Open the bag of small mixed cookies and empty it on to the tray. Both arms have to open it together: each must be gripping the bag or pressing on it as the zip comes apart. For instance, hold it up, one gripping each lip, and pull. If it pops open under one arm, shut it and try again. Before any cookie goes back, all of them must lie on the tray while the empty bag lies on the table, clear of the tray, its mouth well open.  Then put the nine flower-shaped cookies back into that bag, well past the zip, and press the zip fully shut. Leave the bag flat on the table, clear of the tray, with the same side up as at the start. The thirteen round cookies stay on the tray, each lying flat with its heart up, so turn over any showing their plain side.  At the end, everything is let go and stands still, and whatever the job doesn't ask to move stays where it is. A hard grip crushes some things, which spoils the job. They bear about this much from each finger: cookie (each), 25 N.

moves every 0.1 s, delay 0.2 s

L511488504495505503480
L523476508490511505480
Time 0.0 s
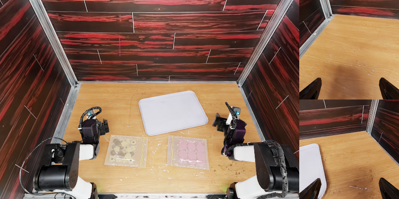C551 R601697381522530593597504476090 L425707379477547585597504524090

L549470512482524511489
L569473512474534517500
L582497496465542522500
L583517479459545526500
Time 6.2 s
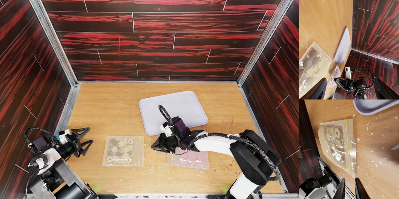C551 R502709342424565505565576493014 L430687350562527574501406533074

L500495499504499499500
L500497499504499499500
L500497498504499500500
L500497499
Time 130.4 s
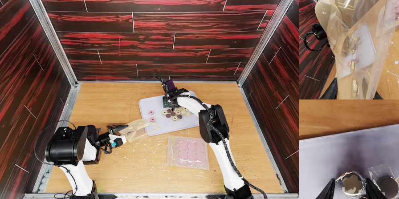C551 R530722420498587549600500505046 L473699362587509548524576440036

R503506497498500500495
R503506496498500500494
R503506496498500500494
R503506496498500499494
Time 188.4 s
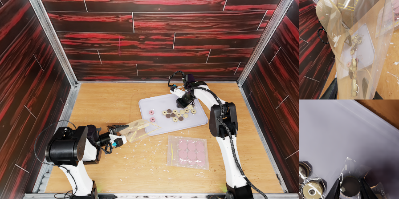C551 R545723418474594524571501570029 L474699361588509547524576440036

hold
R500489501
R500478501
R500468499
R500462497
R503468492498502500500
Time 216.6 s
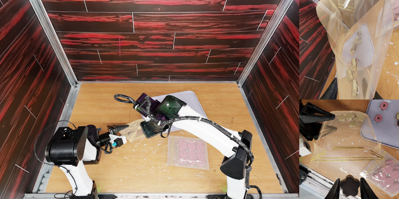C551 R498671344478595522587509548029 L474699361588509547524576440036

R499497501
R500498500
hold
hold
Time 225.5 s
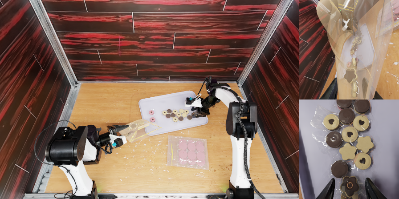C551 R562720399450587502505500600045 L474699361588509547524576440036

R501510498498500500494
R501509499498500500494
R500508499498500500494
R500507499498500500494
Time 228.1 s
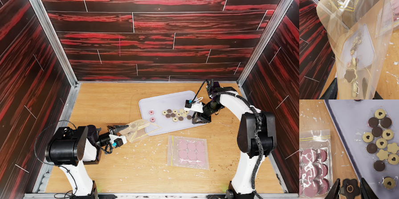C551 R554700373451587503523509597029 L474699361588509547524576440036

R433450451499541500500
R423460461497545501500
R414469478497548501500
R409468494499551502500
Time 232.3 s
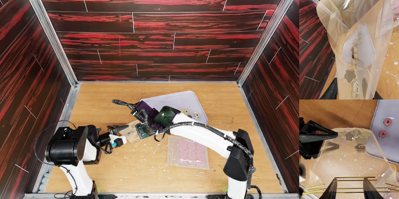C551 R491681351470589535587510549039 L474699361588509547524576440036

R515472480
R519463475
R521454474
R528464479501506502507
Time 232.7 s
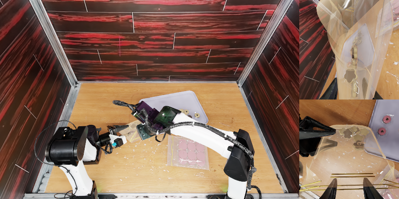C551 R493682350472590534587509549039 L474699361588509547524576440036

R535478487502511501507
R563500494502524499505
R588517498502535497500
R602525509503545498500
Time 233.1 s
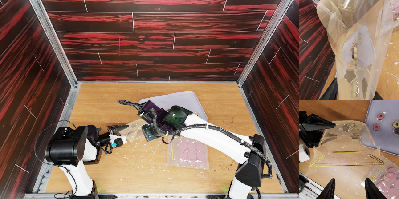C551 R501674344473590535589509546045 L474699361588509547524576440036

R604523522506551499500
R585527548508552500500
R569533567509551499500
R543536587509546499500
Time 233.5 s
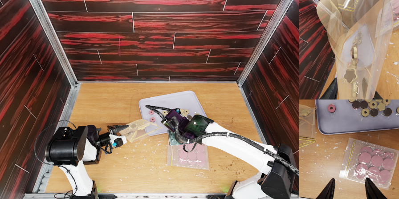C551 R529685344493592539599503513046 L474699361588509547524576440036

R526540597508542498500
R512536604508538498500
R507529609511537499500
R508519592511532499500
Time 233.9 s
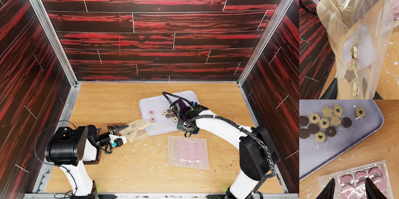C551 R549703370520591536592496460046 L474699361588509547524576440036

R512515571508528498500
R511503536504518497500
R509496512502511496500
R509492495500506496500
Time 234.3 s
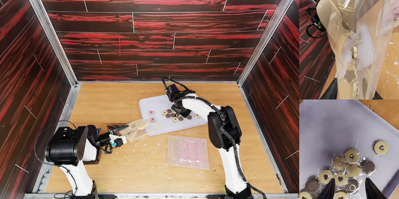C551 R549714399529589536577501436046 L474699361588509547524576440036

R507491494500505496500
R506491496500504496500
R505490497501503497500
R504491499501502497500
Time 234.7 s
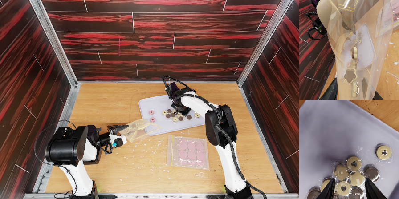C551 R551715403532588535572501431046 L474699361588509547524576440036

R503494499
R501495500
R500496501
R499497501
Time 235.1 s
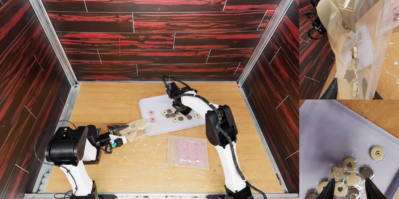C551 R552714402535587534570499429046 L474699361588509547524576440036

R498497501
R498498501
R498498501
R499499500
hold
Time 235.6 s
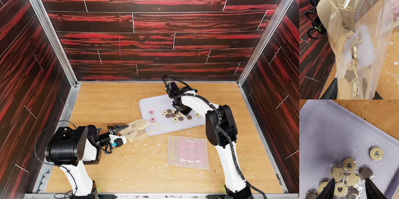C551 R553713402536587534570499429046 L474699361588509547524576440036

hold
R500497497500499501495
R500495494500499501495
R503495486500498501494
R505494479500498501494
R505497475500497501494
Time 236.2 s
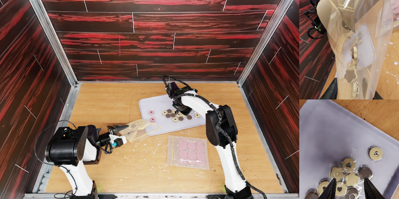C551 R553713402536587534570498429041 L474699361588509547524576440036

R503500476501496501494
R502505478502495501494
R502508479502495501494
R501510486502496502494
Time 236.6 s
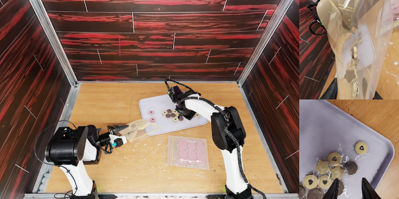C551 R556712394537587533570497429034 L474699361588509547524576440036

R499510493502497502494
R497513499502497502494
R496517500501497502494
R497520499501497501494
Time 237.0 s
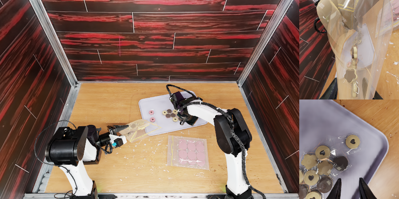C551 R558715388536587534572497430026 L474699361588509547524576440036

R497522499500497501494
R497522498499498500494
R497520498498498500494
R498519497498498500494
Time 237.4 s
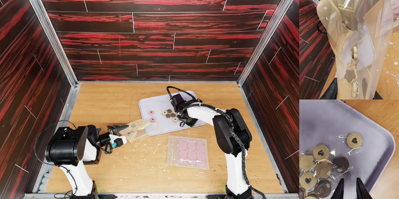C551 R558719389535586537572500431017 L474699361588509547524576440036

R499519495497498499495
R497519500496498499495
R494517506496498499495
R492516512496498499495
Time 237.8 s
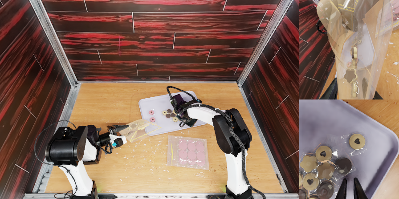C551 R557720389534586538572502431008 L474699361588509547524576440036

R491513515496498499500
R491511514496498499500
R493512513495498499500
R494514511495498498500
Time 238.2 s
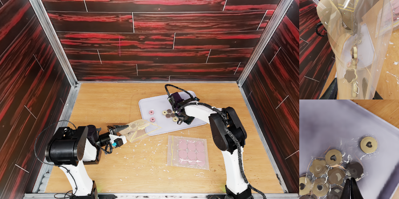C551 R554720395533586539572504431000 L474699361588509547524576440036

R495515511494498498500
R495516511494498498500
R495515512494498498500
R495515511494498498500
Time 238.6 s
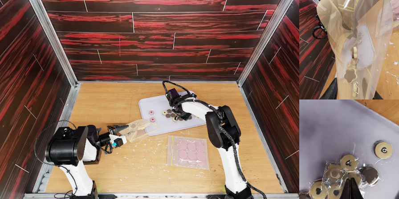C551 R551720401533586540572504431000 L474699361588509547524576440036

R496516511494498498500
R496516510494498498500
R496517511494498498500
R496517511494498498500
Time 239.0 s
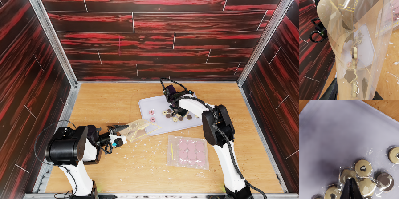C551 R548720407533585541573505432000 L474699361588509547524576440036

R496517511494498498500
R499518504493499498500
R502518498493499498500
R505509492493499498500
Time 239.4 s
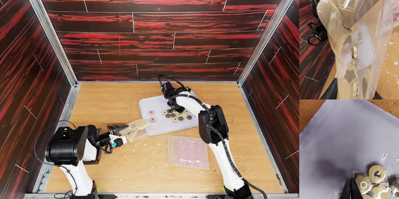C551 R545719413532585541573505432000 L474699361588509547524576440036

R506498490494499498500
R505488493495499499500
R503478496496499500500
R499468497498496500540
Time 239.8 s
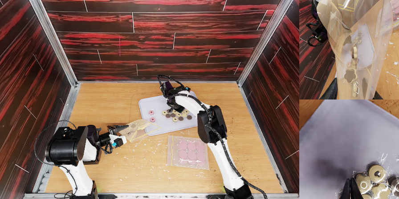C551 R546719412534586538573501432000 L474699361588509547524576440036

R496464496497493500540
R490471491496485500532
R485473489497479500509
R482492488497477501505
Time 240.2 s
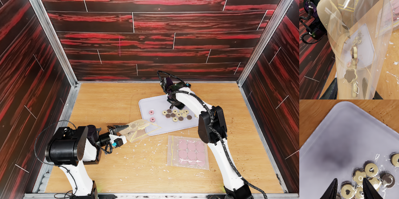C551 R546711412534586538575500434040 L474699361588509547524576440036

R477510489498476501500
R477520494499479502500
R479522498500483503500
R484511503502489504500
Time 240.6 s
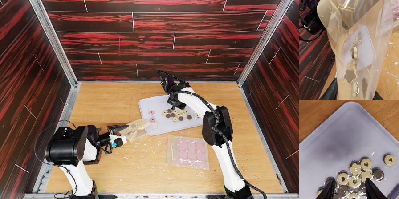C551 R544707408529587541584497446046 L474699361588509547524576440036

R487499506503493504500
R489493505503495504500
R490492503502496504500
R491493502502496504500
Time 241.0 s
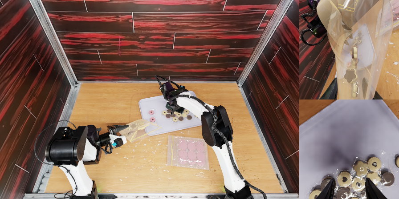C551 R541715407525587542590495456046 L474699361588509547524576440036

R491493501502496504500
R493494501501497503500
R495498499
R498502499
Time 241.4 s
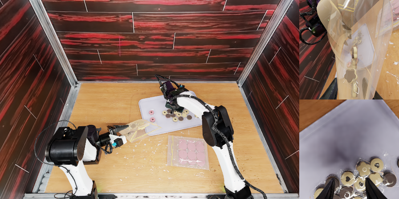C551 R540713408522587544591498458046 L474699361588509547524576440036

R500503499
R501503499
R501503499
R501503499
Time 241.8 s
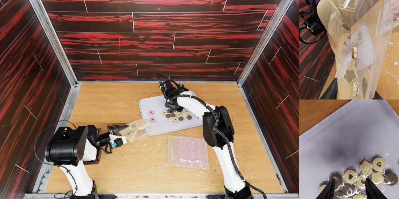C551 R539712408520587544591500459046 L474699361588509547524576440036

R501503500
R501502500
R501503499
R501502500
R501502500
R503490497496494498495
R505477495493487497495
R509472490487472495494
R513470487483460494494
R518477482481450495494
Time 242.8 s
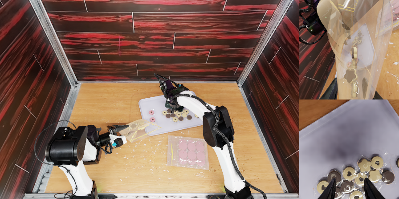C551 R538711407519589542594496466042 L474699361588509547524576440036

R519482480481445497494
R515488477483441499494
R511494473484439501494
R508508470487437504494
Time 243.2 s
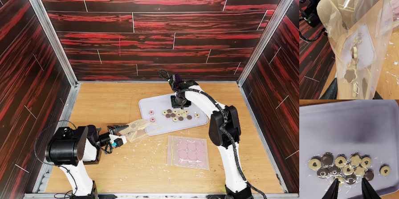C551 R543705403507595531599490510033 L474699361588509547524576440036

R507517470490437507494
R506518471495437510494
R502512477500438514494
R498506483505442517494
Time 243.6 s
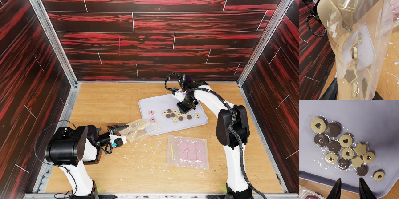C551 R547708396494598517582495557026 L474699361588509547524576440036

R496504486508447518494
R495505490509459516494
R494508492508469514494
R493510497506480511494
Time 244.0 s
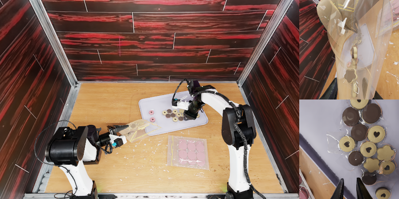C551 R550715388477597505540505591018 L474699361588509547524576440036

R494511499505488508495
R495513501503494506495
R497516500501497505495
R498514500500499505495
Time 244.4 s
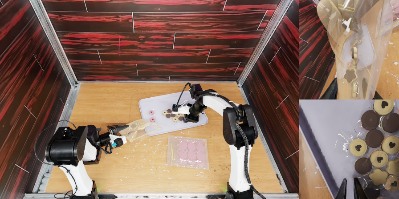C551 R549719387468595504516502599010 L474699361588509547524576440036

R498514498498499505500
R499512497497500504500
R499511496497500504500
R500512500496500503500
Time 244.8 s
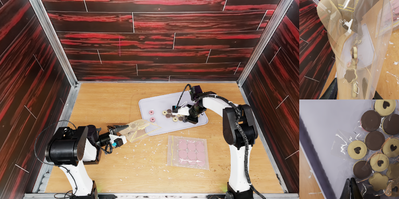C551 R548722387467594507514498599000 L474699361588509547524576440036

R501512504495500503500
R501512509495501503500
R502509513496501504500
R502507512496502504500
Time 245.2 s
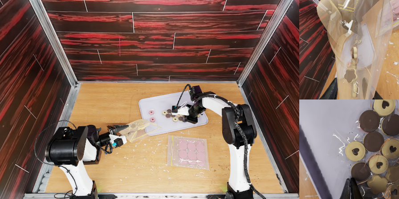C551 R548723389466594507514498599000 L474699361588509547524576440036

R502506511495502503500
R501506511495503503500
R501507510494503503500
R503508509494504503500
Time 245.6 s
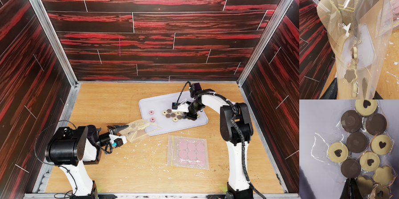C551 R548723395466594509515496599000 L474699361588509547524576440036

R504508509494506503500
R504508509494507503500
R503508510494507503500
R503508511494508503500
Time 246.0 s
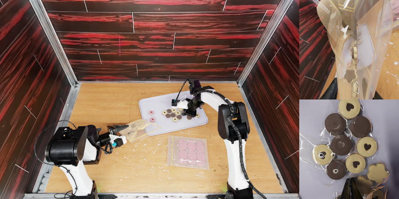C551 R549723400466593510517496598000 L474699361588509547524576440036

R503509511494509503500
R504509510493510503500
R505510511493510502500
R505510511494511502500
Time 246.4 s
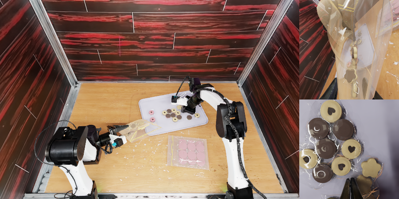C551 R548722406466593512522495597000 L474699361588509547524576440036

R506510511494511502500
R506511505493509502500
R506510502494507501500
R507511497494505501500
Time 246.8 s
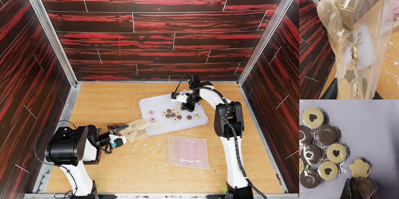C551 R548722411465593514529496596000 L474699361588509547524576440036

R506511495494504501500
R506511496495503501500
R506511496495503501500
R505510497495502501500
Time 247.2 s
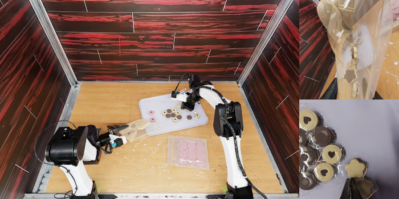C551 R548722411466593514532497595000 L474699361588509547524576440036

R502508497496502501500
R500505498
R499505498
R499505498
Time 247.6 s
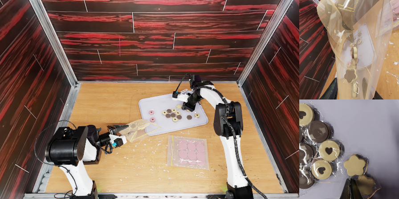C551 R550724411465593512534500594000 L474699361588509547524576440036

R499504498
R499504498
R499504498
R499504498
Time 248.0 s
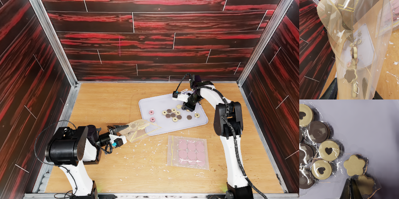C551 R550724411465593512535501594000 L474699361588509547524576440036

R499504498
R499504498
R499504498
R500494496
R500484494
R501474494
R501465494
R504453501502501502540
R506444509505502504540
R512450513507503508531
R520459515508505512509
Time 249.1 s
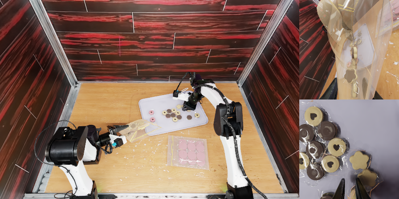C551 R550719409465593508535505594026 L474699361588509547524576440036

R520482512507505511505
R515495511508504510500
R503488511510501507500
R496474514512499505500
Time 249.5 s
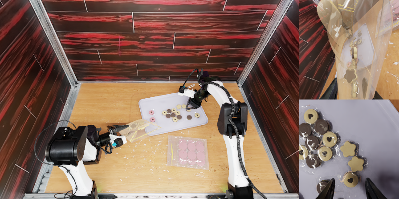C551 R557718411459591509541509591046 L474699361588509547524576440036

R492462517514498504500
R493462515513498504500
R494462513512499503500
R494463511511499503500
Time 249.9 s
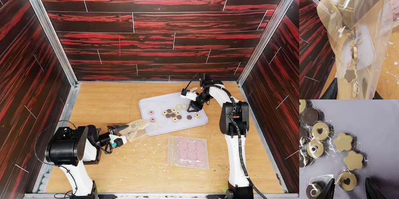C551 R559722411457590510542510590046 L474699361588509547524576440036

R495464509510499502500
R496469507508499502500
R497480504505499501500
R498493501
